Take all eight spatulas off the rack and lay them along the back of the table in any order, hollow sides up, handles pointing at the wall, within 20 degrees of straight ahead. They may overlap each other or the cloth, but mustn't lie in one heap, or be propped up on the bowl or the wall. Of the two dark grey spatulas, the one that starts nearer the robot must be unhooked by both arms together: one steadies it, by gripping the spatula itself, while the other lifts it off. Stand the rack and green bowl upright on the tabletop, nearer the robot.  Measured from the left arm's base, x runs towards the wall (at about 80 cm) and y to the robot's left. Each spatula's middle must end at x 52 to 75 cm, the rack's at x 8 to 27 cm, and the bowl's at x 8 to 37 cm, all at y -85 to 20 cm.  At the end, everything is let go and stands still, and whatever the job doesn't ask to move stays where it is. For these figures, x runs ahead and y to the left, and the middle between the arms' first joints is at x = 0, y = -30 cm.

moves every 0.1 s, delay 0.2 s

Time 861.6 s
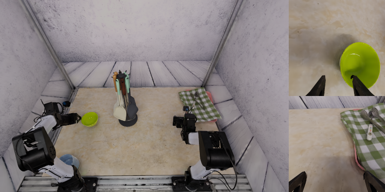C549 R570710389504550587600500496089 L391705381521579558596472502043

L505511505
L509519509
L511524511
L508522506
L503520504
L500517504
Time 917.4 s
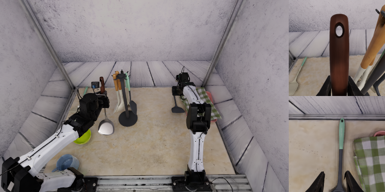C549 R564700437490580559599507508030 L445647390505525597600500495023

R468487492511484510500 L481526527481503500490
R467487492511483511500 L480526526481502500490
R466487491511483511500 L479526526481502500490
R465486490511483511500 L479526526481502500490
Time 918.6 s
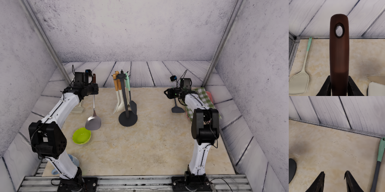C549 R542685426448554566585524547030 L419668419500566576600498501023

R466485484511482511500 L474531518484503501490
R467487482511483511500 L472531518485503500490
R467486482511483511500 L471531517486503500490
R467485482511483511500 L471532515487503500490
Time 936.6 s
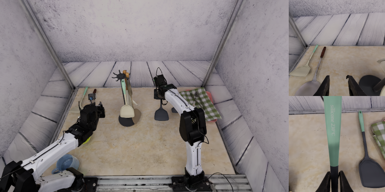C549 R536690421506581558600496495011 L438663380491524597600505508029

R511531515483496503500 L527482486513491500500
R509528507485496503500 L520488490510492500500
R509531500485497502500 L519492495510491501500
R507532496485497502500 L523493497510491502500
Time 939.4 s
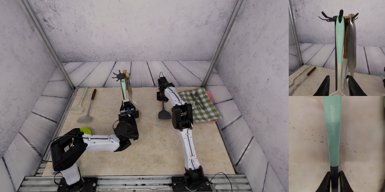C549 R542719436503592540600496500011 L479651375476483596597500524029

R501512493496500501500 L502502501
R501511493496500500500
R501509492496500499500
R501508492496500499500
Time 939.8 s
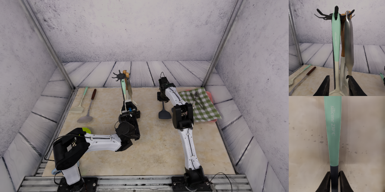C549 R542720436501592540600498500011 L480651375476484596597501524029

R501507493496500499500
R501504494497500499500
R501502495
R500500496
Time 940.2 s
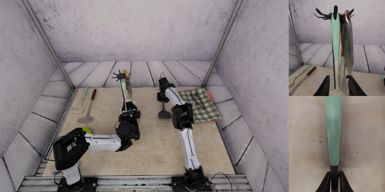C549 R542722436501592539600498500011 L480652375476484596597502524029

R500497499
R499495502
R499493504
R498492507504500501500
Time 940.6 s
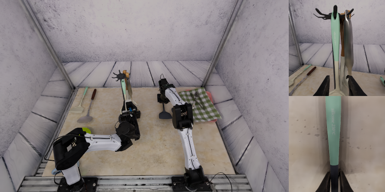C549 R542724432502594533600497501011 L480652375476484596597502524029

R498492507504500501500
R498492507504500501520 L497507509
R499493507504500501520 L493514518501500499500
R499493506504500501513 L495513516
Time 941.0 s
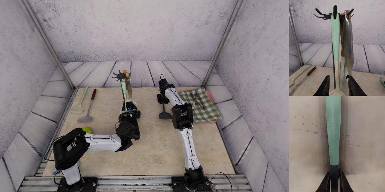C549 R542724432502594533600497501018 L480652375476484596597502524029

R499493505 L494512519
R499493503 L496507518502502498500
R499491503 L496506519502502498500
R500492502 L498505515501502498500
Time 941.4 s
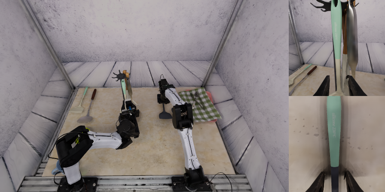C549 R542724433502594535600497500030 L478656381475484595597502526029

R500492501 L500501512501503498500
R500493501 L501498511501503498500
R500493501 L500497512501503498500
R500493500 L499497512
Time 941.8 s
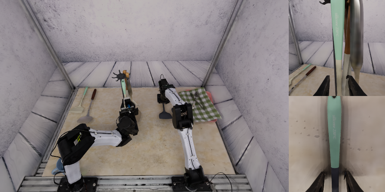C549 R542724434502593535600498500030 L477657385475484595597501526029

R500494500 L499499511
R500496500 L500499511
L500499510
L500499508
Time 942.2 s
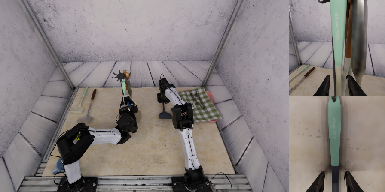C549 R542722434502593537600498500030 L476657388475484595597501526029

R500503500 L501500505
R500503500 L501500503
R500503500 L501500502
R500502500 L501499502
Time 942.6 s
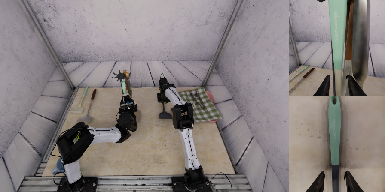C549 R542722434502593537600498500030 L476657390475484596597501525029

R500502500 L500499502
R500502500
R500502500
R500502500
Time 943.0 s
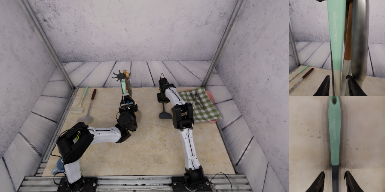C549 R542722434502593537600498500030 L476657390476484596597500524029

R500502500
R500502500
hold
R500502500
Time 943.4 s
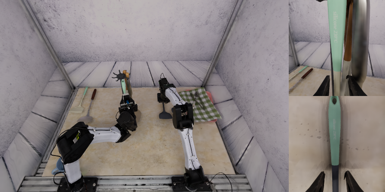C549 R542722434502593537600498500030 L476657390477484596597500524029

L500500500500499500471
R500502499 L500501500500499500471
R500503499 L500500500500500501490
R500504499 L500500499500500501491
R500503499 L500500499500500500491
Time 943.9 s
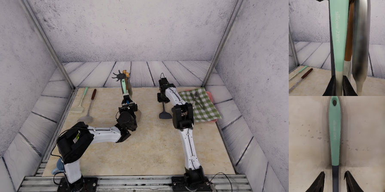C549 R542721434502593537600498500030 L476657390476484596597499524010

R500503499
R500503499
R500503499
R500503499
R500503499
R500503499
R500503499
R501503499
R500503499
R500502499
R500502499
R501502499
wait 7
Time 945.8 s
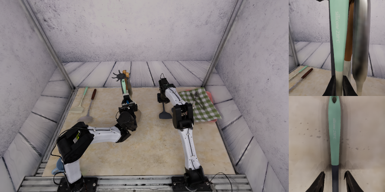C549 R542722434502593536600498500030 L476657390476484596597500524010

hold
L499499500500505500491
R499499501 L497499499500510501491
R499499502 L497497499500517501491
R500499501 L497496498500521500491
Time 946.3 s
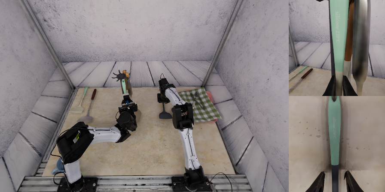C549 R542722434502593536600498500030 L475657390479483596598500521010

R500499501 L499496499499525499490
L500497500499527498490
L501497501499529498491
L502497501499529497491
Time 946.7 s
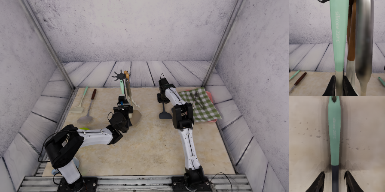C549 R542722434502593536600498500030 L472657390499484599600503502010

L503497500499530497490
L504497498498530497490
L503497495496530498490
L503497493495530499491
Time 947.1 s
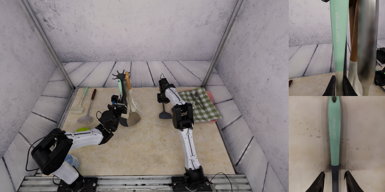C549 R542722434502593536600498500030 L470657391524485596597502476010

L502497491493530500490
L501497490492530500490
L500497489491530501491
L500497488490530502490
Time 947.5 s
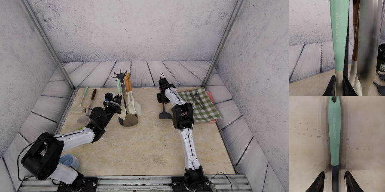C549 R542722434502593536600498500030 L468657391547490588588502453010

L500497490490530502490
L499497491490530503490
L498496492491530503491
L498496493491529504490
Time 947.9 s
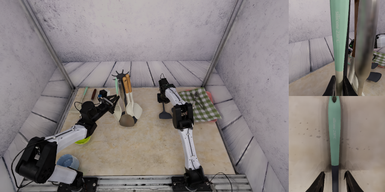C549 R542722434502593536600498500030 L464657390568498573573500432010

L497496495493529505490
L496495495494529505490
L495495494495528505490
L494494492496525504491
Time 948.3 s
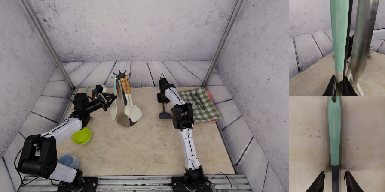C549 R542722434502593536600498500030 L461656391584507554555496416010

L493492489497518503491
L493491486498512501490
L492490485499508500491
L490487487500506500490
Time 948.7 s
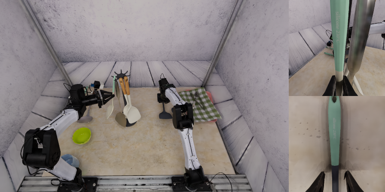C549 R542722434502593536600498500030 L458656391591512539540495408010

L488485487501504499490
L487484488
L488483489
L489483489
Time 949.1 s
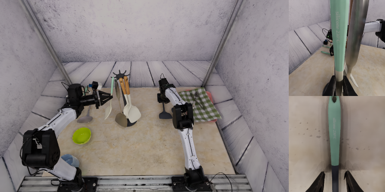C549 R542722434502593536600498500030 L456655389593512536537494407010

L490483489
L490482490
L491481490
L493481491502502500490
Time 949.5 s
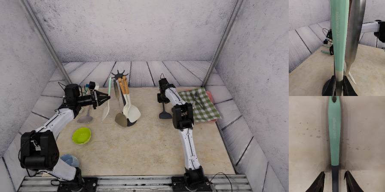C549 R542722434502593536600498500030 L453655387593512536537493407010

L495482492503502500490
L497482494503502499490
L497482494503501499490
L497482494503501499490
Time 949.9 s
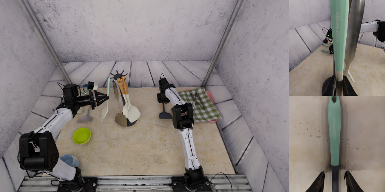C549 R542722434502593536600498500030 L452655386593513535536492407010

L497482494503501499490
L498484495503501499491
L499488497
L501494498
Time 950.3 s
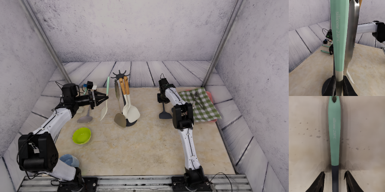C549 R542722434502593536600498500030 L451652386593512536536494407010

L502499499
hold
hold
hold
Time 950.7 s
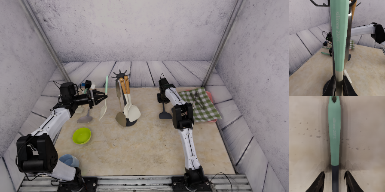C549 R542722434502593536600498500030 L451650385593511535535495407010

R500485495 L496508509496495502506
R500471490 L491514518493491504500
R500464488 L488517523492488505500
R497451483503498501500 L486523529490486506500
R494442480506497503500 L483531533488484507500
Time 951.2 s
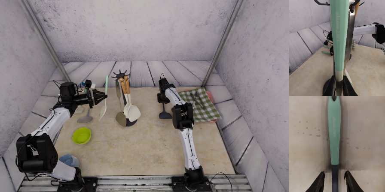C549 R542722433502594535600498500030 L450650387591514538539493408010

R492443479508496504500 L482533533488484507500
R483446481513493507500 L480535535487482509500
R475453481517490509500 L478536537486481510500
R478467487514491508500 L482530530488484508500
